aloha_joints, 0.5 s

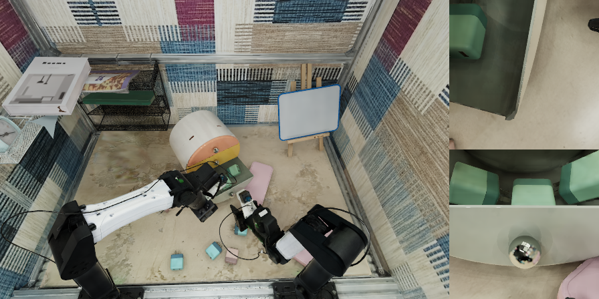R joints 38 92 10 62 9 2, 290 -110 60, 81 46 -36, 49 -87 0, 50. L joints -52 98 80 -52 -9 2, 264 15 128, 31 -16 -94, -77 -62 -14, 69. Camera -112 -45 889, 63 -2 -78, -3 -100 0
[-0.910, 1.711, 1.395, -0.907, -0.166, 0.039, 0.77, 0.659, 1.611, 0.179, 1.077, 0.151, 0.044, 0.56]

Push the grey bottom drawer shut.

[-1.347, 1.099, 0.672, -0.498, -0.352, -0.421, 0.77, 0.659, 1.611, 0.179, 1.077, 0.151, 0.044, 0.56]
